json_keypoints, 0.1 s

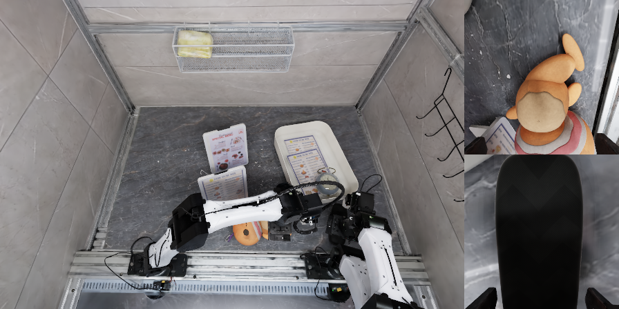R 128 -341 36, 20 -6 -98, -27 -96 0, 75. L 134 -99 120, 15 1 -99, -99 2 -15, 91. Camera -104 28 932, 52 3 -85, 2 -100 -2
{"right": {"points": [103.4, -333.9, 153.6, 140.7, -295.6, 36.2, 114.7, -386.7, 36.4]}, "left": {"points": [115.4, -99.6, 238.7, 78.6, -97.7, 111.7, 188.6, -99.6, 128.5]}}

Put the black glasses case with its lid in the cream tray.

{"right": {"points": [106.4, -334.0, 147.2, 145.3, -295.7, 30.5, 120.0, -386.3, 30.2]}, "left": {"points": [131.7, -75.1, 293.0, 98.5, -86.5, 165.2, 208.8, -80.9, 185.4]}}
